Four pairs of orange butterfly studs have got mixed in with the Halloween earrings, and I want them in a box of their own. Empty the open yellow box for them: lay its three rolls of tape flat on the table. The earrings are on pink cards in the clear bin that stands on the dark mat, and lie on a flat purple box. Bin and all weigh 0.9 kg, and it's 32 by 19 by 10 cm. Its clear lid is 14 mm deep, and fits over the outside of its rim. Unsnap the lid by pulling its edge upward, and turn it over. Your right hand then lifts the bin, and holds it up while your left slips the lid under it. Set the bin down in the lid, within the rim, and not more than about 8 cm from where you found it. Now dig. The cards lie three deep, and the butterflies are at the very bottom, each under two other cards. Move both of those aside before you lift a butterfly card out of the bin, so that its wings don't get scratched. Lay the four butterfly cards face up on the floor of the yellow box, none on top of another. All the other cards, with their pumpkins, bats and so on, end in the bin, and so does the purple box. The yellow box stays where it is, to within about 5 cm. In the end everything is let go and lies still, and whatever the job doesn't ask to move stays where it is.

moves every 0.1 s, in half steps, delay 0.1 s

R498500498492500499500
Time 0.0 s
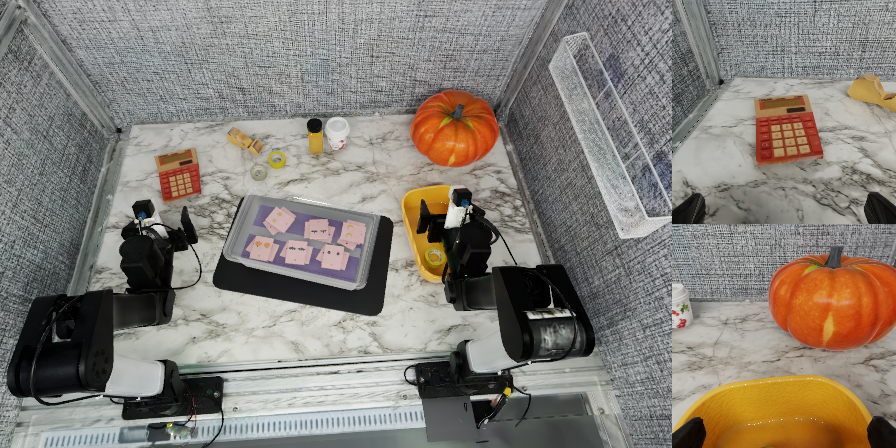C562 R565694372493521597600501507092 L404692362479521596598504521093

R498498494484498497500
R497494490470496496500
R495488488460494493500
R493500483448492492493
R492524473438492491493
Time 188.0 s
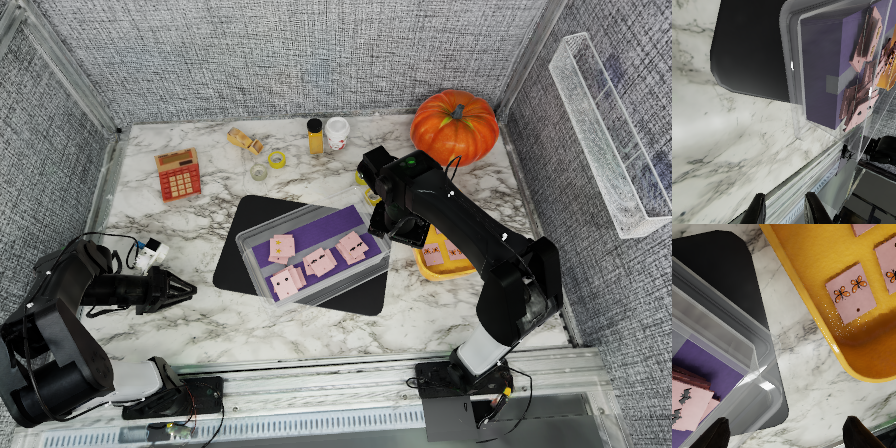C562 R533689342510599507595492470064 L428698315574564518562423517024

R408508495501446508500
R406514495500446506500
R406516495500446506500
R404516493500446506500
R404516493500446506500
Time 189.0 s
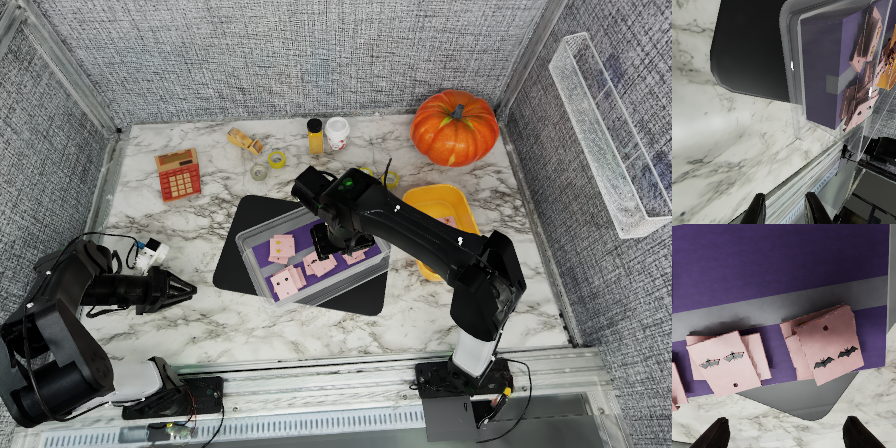C562 R504690337499599512595497532066 L428698315574564518562423517024

R442528500500470506500
R452526500500478506500
R458528501500482504500
R464528503500486504500
R466534501498488502500
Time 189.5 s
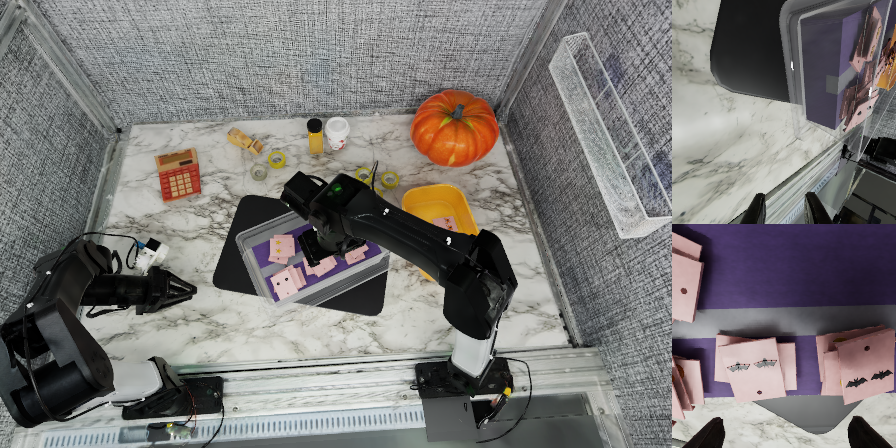C562 R499692336496599512590498544070 L428698315574564518562423517024

R468536500498488502500
R472532500498492502500
R478534498496494502500
R482540499
R486544497
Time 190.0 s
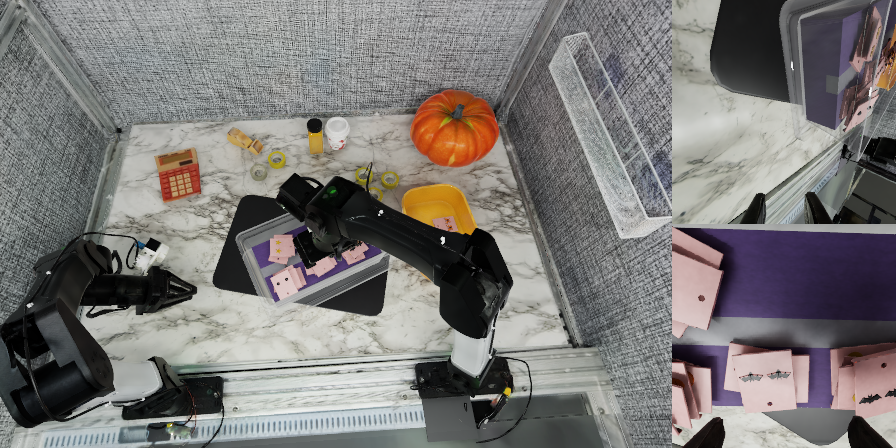C562 R496693337494599513588499548070 L428698315574564518562423517024

R488542497
R488536497
R488530497
R488530497
R488530497
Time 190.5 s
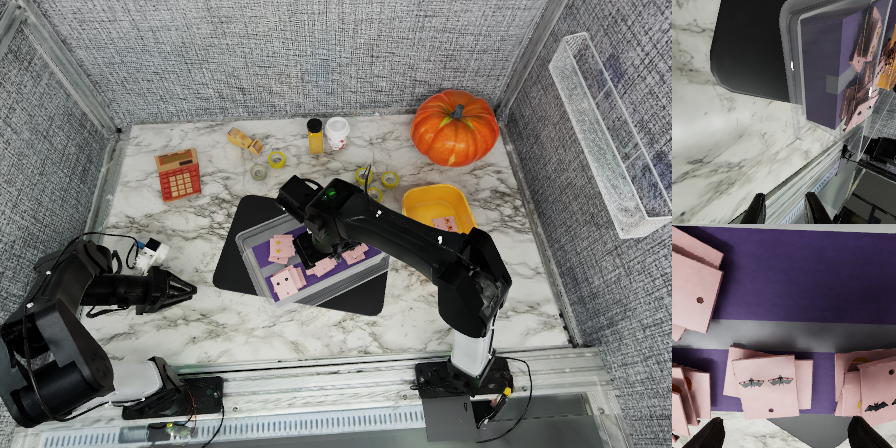C562 R496695337494599512588500548070 L428698315574564518562423517024

R492528495
R494516496
R496506496
R496498500
hold
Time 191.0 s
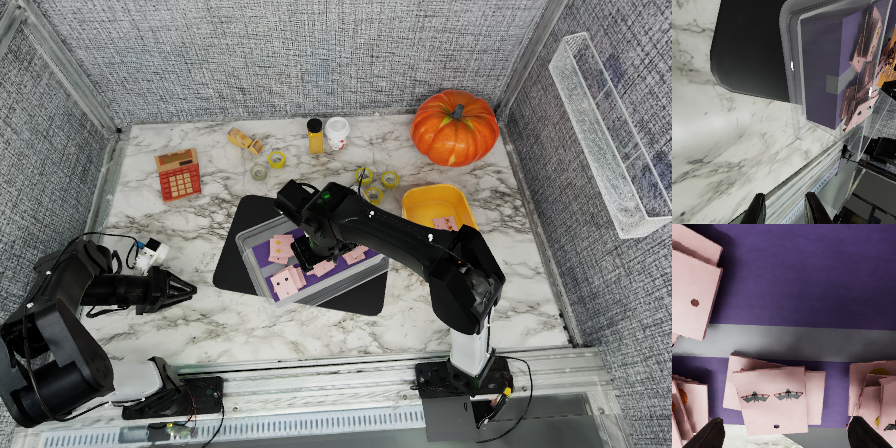C562 R495699336494599510587500549070 L428698315574564518562423517024

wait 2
R500510500
R498518500
R500520500
R500522498
R498520500
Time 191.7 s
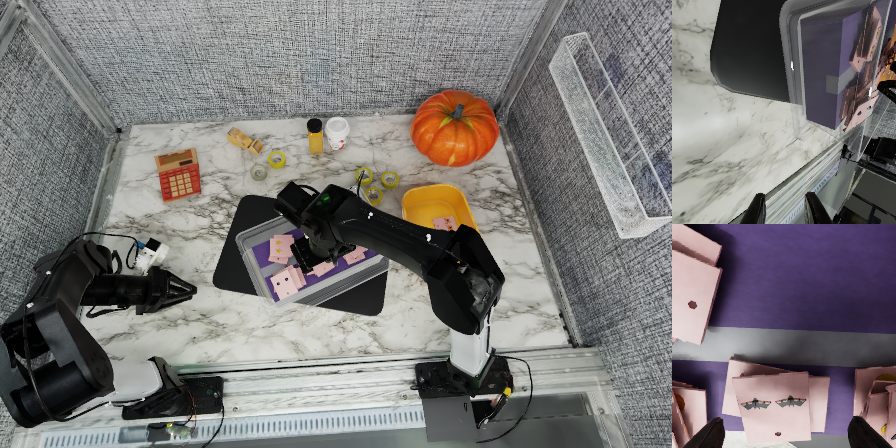C562 R495701336494599510587500549070 L428698315574564518562423517024

R498522500
R498522500
R498522500
R498520500
R498514500
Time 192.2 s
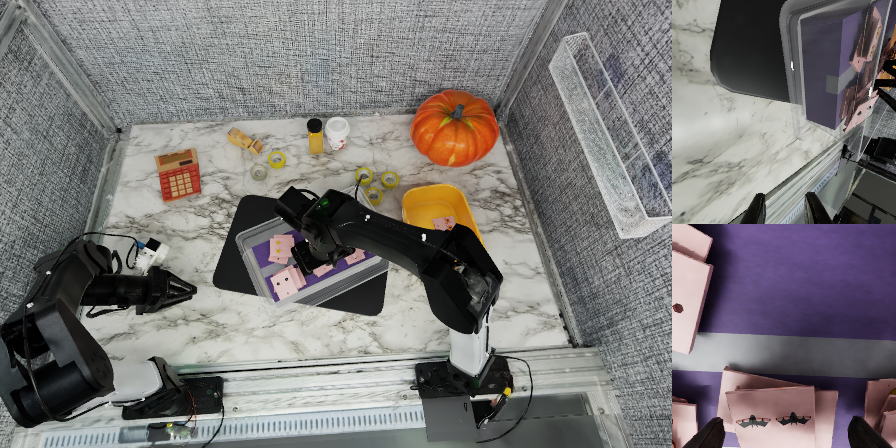C562 R494704336494599510587500549070 L428698315574564518562423517024

R500508500
R500506500
R500504498
R502504498
R502504498
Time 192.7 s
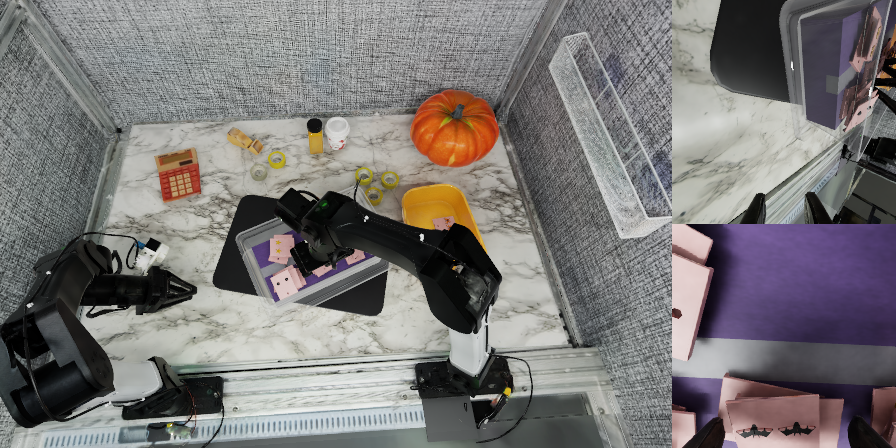C562 R494705336494599510587500549070 L428698315574564518562423517024

hold
hold
hold
hold
R502500500502500500480
R502500500502500500480
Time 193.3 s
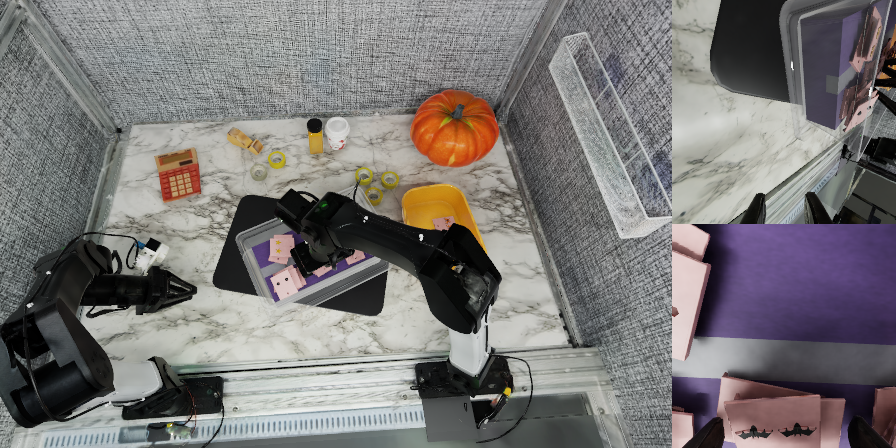C562 R494706336494599510587500549062 L428698315574564518562423517024

R502500500500500500488
R504500500500500498495
R504500500500500498495
R504500500500500500495
R504500500500500500505
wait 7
R504480500
R504458500
R501434516
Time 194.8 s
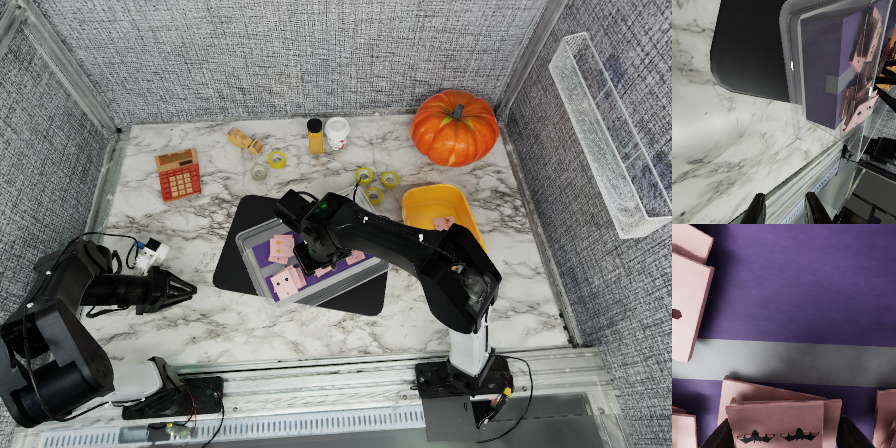C562 R494705336494599510587500549055 L428698315574564518562423517024

R495412534
R487426565
R492460582
R500494574496498494500
R501516564494496494500
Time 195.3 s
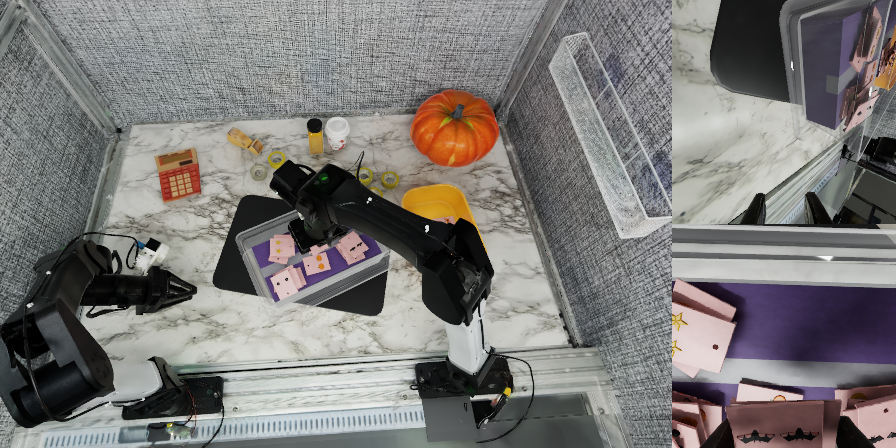C562 R492695347493599512588500547055 L428698315574564518562423517024

R498516552496494498500
R495506542
R494510528
R493512519502496504500
R491516513502496506500
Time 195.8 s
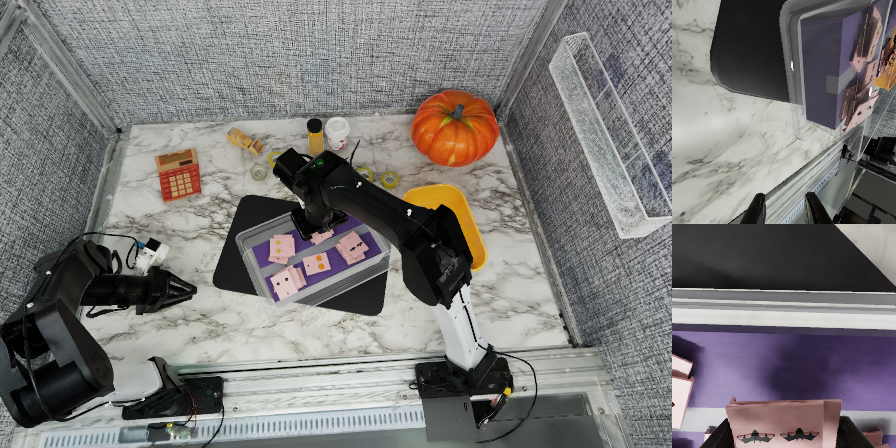C562 R492700353496599510587498548055 L428698315574564518562423517024

R493520512
R495520512
R493516514
R493516514
R493518512
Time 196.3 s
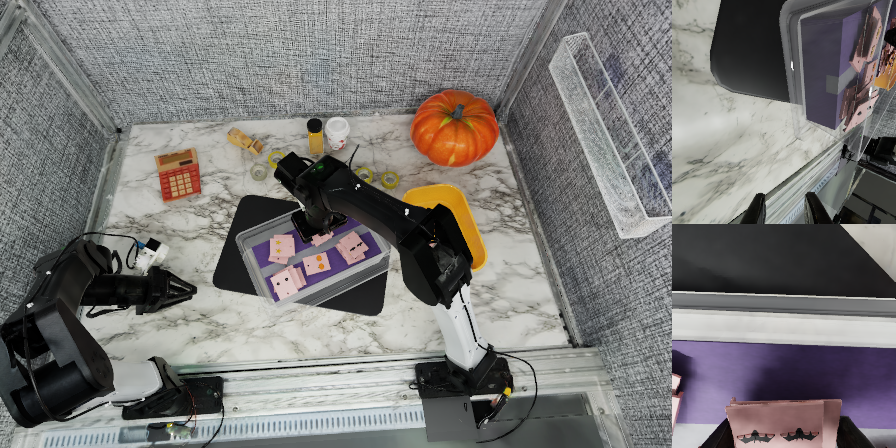C562 R492704354496599510587498549055 L428698315574564518562423517024

R493516510
R493514512
R493508512
R493504510
R495502510
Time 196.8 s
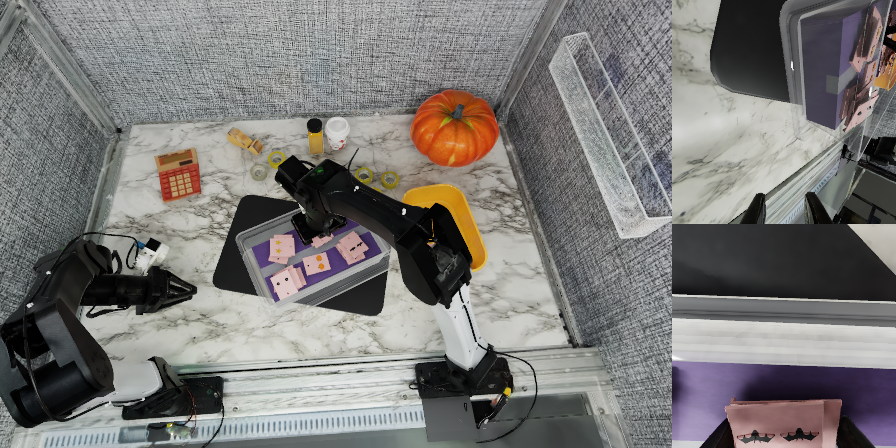C562 R492706354496599511587499549055 L428698315574564518562423517024

R495502508
R495502508
R498500506
R498500506
R498498504
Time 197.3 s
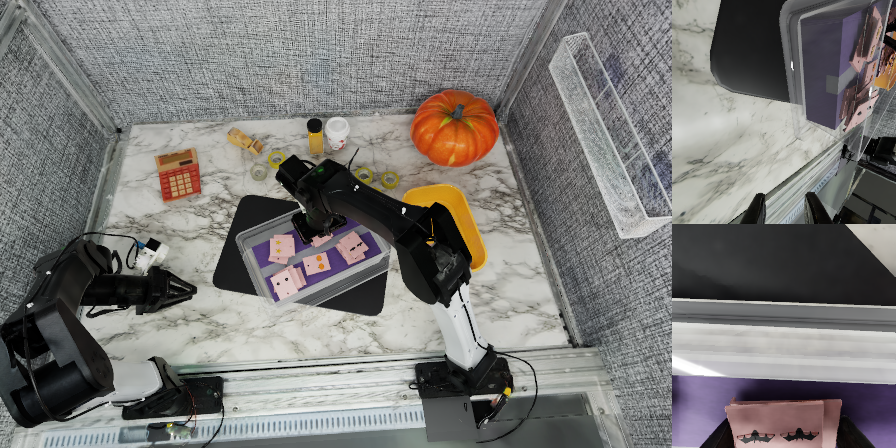C562 R492707355495599510587500549055 L428698315574564518562423517024

R496496502
R496496502
R498496502
R498496502
R498496502
R498496502
R498496502
R498496502
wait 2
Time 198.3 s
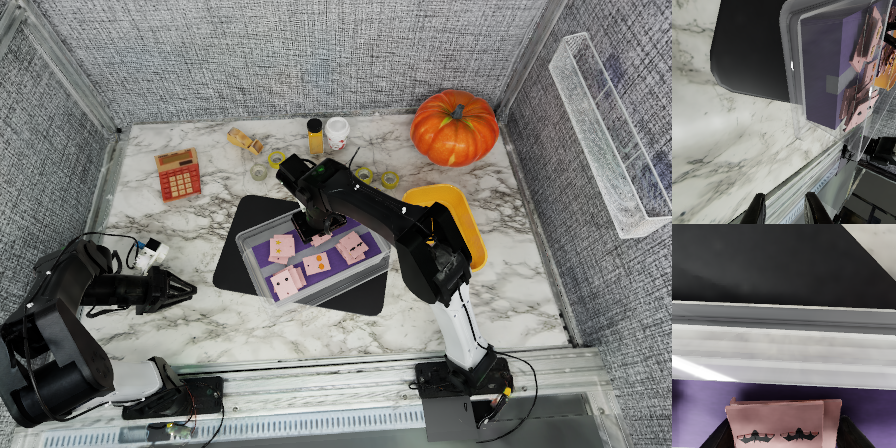C562 R491706355494599510587500550055 L428698315574564518562423517024

hold
hold
R500500500500500498514
R500500500500500498509
R500500498500500498505
R504504496
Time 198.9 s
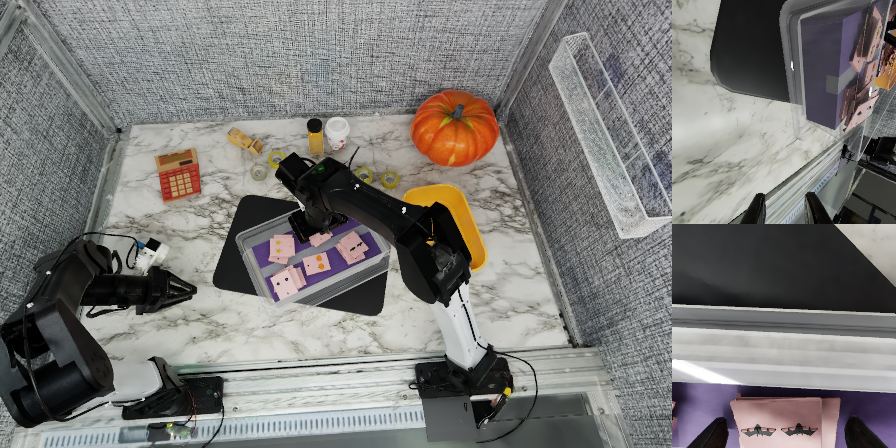C562 R491706355493599511587500550065 L428698315574564518562423517024

R504504496
R504504496
R504504496
R504482498498504498500
R504460498498508500500
R488434493500522500500
